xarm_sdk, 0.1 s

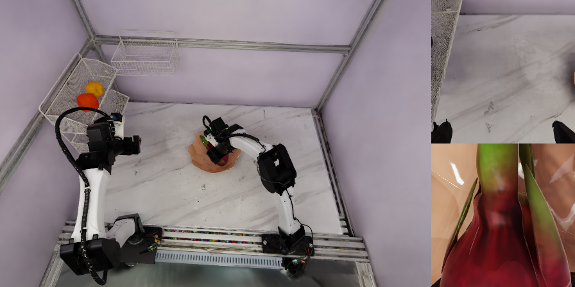R 378 -12 51, 19 19 -96, 72 -69 1, 83. L 295 342 262, 76 0 -66, 0 -100 0, 88. Camera -182 -20 975, 56 2 -83, 5 -100 1
right.set_servo_cartesian([378.4, -11.5, 51.3, 179.6, -15.8, 46.5])
right.set_gripper_position(766)
left.set_servo_cartesian([295.3, 342.4, 262.3, 179.8, -49.1, 0.0])
left.set_gripper_position(811)

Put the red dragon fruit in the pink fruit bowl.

right.set_servo_cartesian([381.3, -5.8, 50.4, 179.7, -16.9, 47.4])
right.set_gripper_position(713)
left.set_gripper_position(822)
